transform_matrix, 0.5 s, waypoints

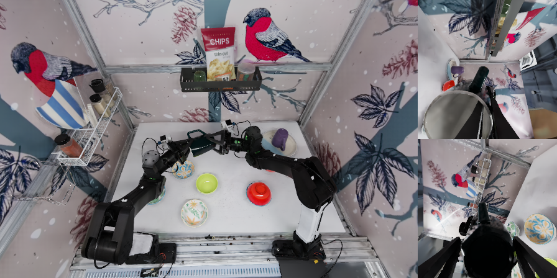R 383 54 268, 14 99 3, 28 -1 -96, 83. L 364 136 292, 66 -74 12, -4 12 99, 10. Camera -120 65 881, 65 -1 -76, -2 -100 -1
right matrix: 0.950 0.282 0.136 0.383 -0.139 -0.010 0.990 0.054 0.280 -0.959 0.030 0.268; gripper: 0.083
left matrix: 0.751 -0.045 0.659 0.364 0.659 0.118 -0.743 0.136 -0.044 0.992 0.118 0.292; gripper: 0.010

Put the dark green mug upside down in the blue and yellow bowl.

right matrix: 0.951 0.269 0.152 0.386 -0.153 -0.020 0.988 0.054 0.269 -0.963 0.022 0.266; gripper: 0.056
left matrix: 0.750 -0.044 0.660 0.364 0.660 0.117 -0.743 0.136 -0.044 0.992 0.116 0.292; gripper: 0.003
